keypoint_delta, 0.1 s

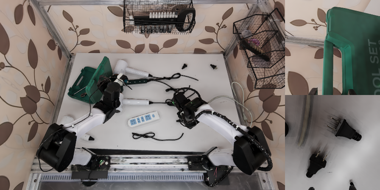R 228 865 300, 16 98 14, 58 2 -81, 33. L -220 732 485, -43 21 88, 25 96 -10, 31. Camera 946, -1 88 47, 100 2 0

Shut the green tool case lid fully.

R515495489481497512507499525 L500500500499496500501504500
